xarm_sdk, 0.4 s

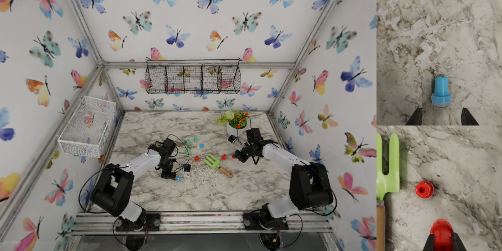R 322 -214 76, 31 31 -90, 71 -70 0, 17. L 212 136 60, -5 -34 -94, -99 13 0, 42. Camera -128 75 887, 64 -1 -77, -1 -100 1
right.set_servo_cartesian([322.3, -213.5, 75.6, 179.7, -26.3, 45.7])
right.set_gripper_position(151)
left.set_servo_cartesian([211.6, 136.3, 60.0, -180.0, -20.0, -97.7])
left.set_gripper_position(382)

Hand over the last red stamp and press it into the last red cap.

right.set_servo_cartesian([329.2, -212.6, 67.8, 178.6, -27.3, 46.2])
right.set_gripper_position(0)
left.set_servo_cartesian([219.7, 131.9, 50.3, -178.1, -20.6, -98.4])
left.set_gripper_position(388)
